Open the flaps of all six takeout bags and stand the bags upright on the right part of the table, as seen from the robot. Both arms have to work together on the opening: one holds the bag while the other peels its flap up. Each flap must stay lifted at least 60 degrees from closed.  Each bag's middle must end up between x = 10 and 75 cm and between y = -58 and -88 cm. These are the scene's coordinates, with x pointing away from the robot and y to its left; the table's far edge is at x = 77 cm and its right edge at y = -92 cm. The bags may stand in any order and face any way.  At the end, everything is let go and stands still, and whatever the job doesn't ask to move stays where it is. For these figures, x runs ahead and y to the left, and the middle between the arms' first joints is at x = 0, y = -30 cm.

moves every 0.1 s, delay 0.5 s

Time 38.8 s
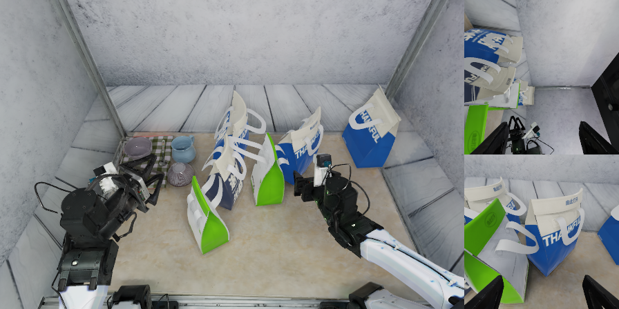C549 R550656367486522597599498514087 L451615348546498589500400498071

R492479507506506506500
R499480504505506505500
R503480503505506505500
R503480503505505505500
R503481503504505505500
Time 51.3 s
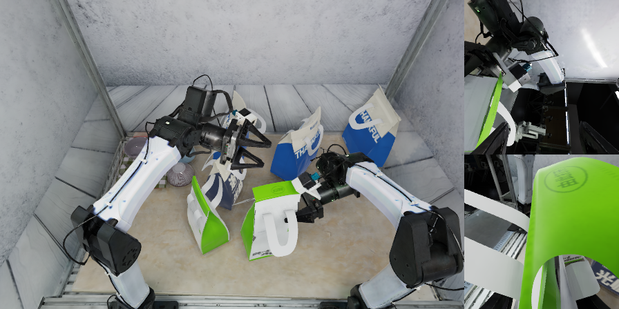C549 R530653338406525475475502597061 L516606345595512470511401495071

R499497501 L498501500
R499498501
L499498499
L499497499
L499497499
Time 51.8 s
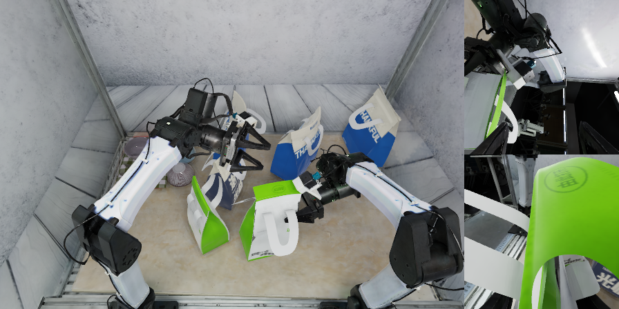C549 R529652338406522475475502597061 L516607345594512469512401497071

L499497499
L499497498
L499497499
L500497499
hold
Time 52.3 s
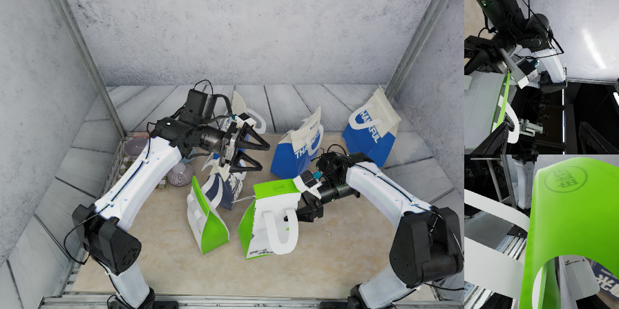C549 R529651338405521476476501597061 L516608346594512469512401498071

hold
hold
R507499508502505499490 L498499502500498500500
R514497517503510499490 L495498504501496501500
R530490529502520498490 L488498505501491501500
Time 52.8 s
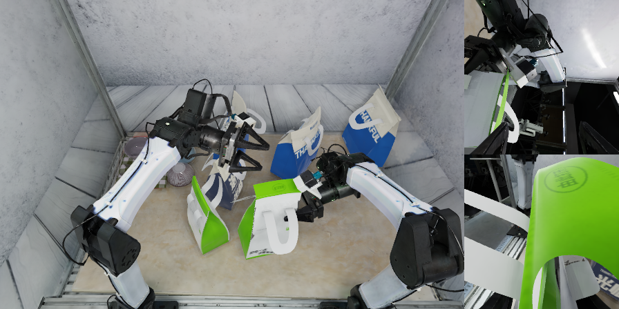C549 R529651338405521476476501597061 L516607345594512469512401497071

R542486537500527497490 L482498507500488502500
R555482542499533497490 L477499507500484503500
R562480544498537496490 L474497509501482503500
R567480545497538496490 L472500510500480503500
R569479545497539496490 L471502512499478503500
R572479544497539496490 L471503513499477503500
R575477544498539495490 L470503513499476503500
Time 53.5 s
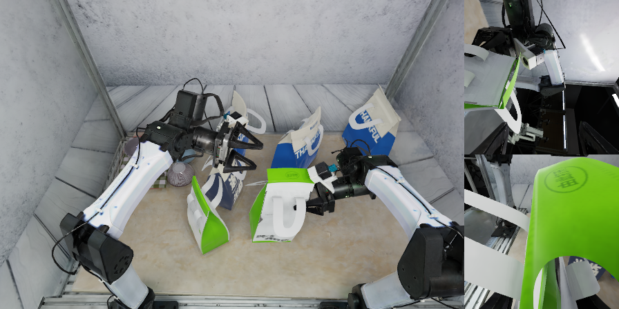C549 R543645348402521504504498600061 L510606346597512478512401497071

R578474544500539495490 L469504513499475502500
R582472544502540494490 L469505513499475501500
R586474543503541493490 L470507513498475500500
R589476542504542493490 L471507513499475499500
R591484542506542492490 L472508513499475499500
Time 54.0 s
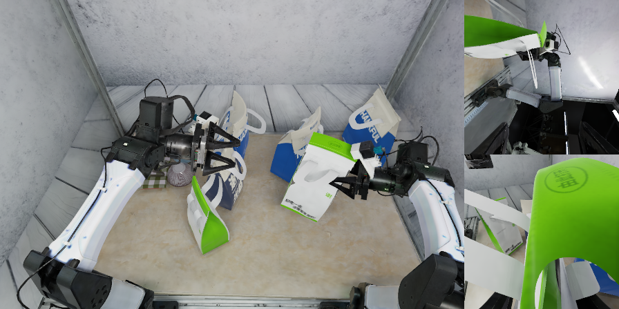C549 R571637360417523551553503585061 L497604346599514502514401498071

R593491543507542492490 L472508513499476498500
R592505544506541493490 L473508513499476497500
R592518543505541495490 L472509514499476497500
R587527541504539496490 L470508514500474496500
R584529539505537495490 L466507515501472495500
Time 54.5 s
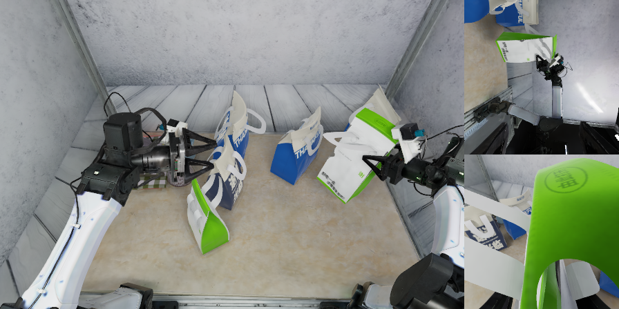C549 R600631371452527583587502550061 L484606347594514530514401502071

R571529535506531494490 L458509513502468494500
R560529531506525494490 L451510512503464493500
R542525523506517494490 L453511511503467493500
R529520517505511494490 L457510510503470493500
R520513511505508493490 L465507510503476495500
